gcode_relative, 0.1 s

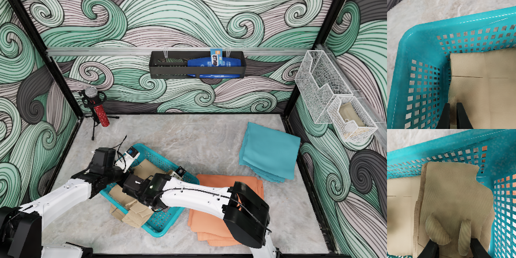R 230 48 115, 50 -1 -86, -56 -76 -32, 33. L 337 199 95, 61 -29 -74, -59 -79 -18, 9. Camera -125 -63 890, 65 0 -76, 0 -100 0

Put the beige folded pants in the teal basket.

T1 G91 G1 X-1.8 Y-2.6 Z-5.8 A-0.8 B0.7 C0.2 S0.0
T2 G91 G1 X-0.3 Y-0.4 Z0.2 A0.0 B0.0 C0.0 S0.0
